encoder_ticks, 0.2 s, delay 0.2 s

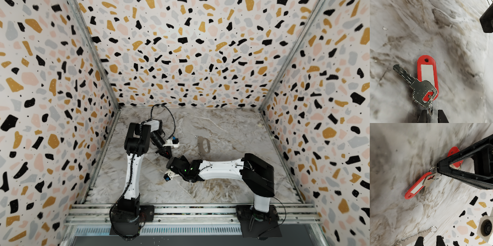R joints 69 110 70 -20 36 -68, 247 75 76, 70 17 -70, 53 54 66, 12. L joints -10 140 99 -86 41 101, 299 139 17, -57 -58 -59, -82 29 50, 11. Camera -144 77 874, 64 -3 -76, -1 -100 3
2838,3299,2845,1819,2459,1280,12,1930,3645,3169,1067,2520,3200,11

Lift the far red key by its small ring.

2838,3299,2845,1819,2459,1280,13,1930,3631,3172,1075,2516,3194,10
